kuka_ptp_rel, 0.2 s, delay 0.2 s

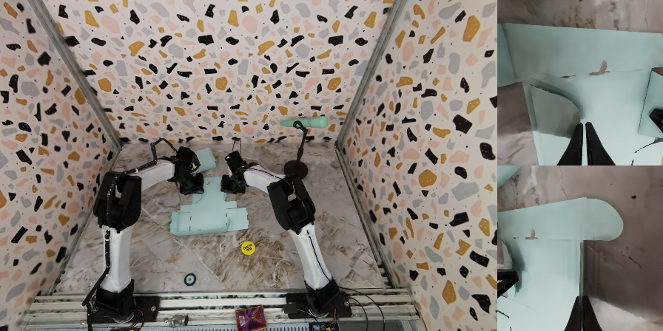R joints 31 132 98 -30 -15 34, 440 7 25, 25 44 -86, 8 -90 -43, 1. L joints -18 126 93 -41 17 -27, 439 116 24, 16 -36 -92, 9 -92 38, 3. Camera -142 -67 858, 66 -3 -75, -2 -100 1

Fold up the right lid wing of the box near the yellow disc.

R: GRIP(0.0)
L: PTP_REL {A1 -1.34, A2 0.19, A3 1.30, A4 -2.27, A5 -4.63, A6 0.00}
L: GRIP(31.0)
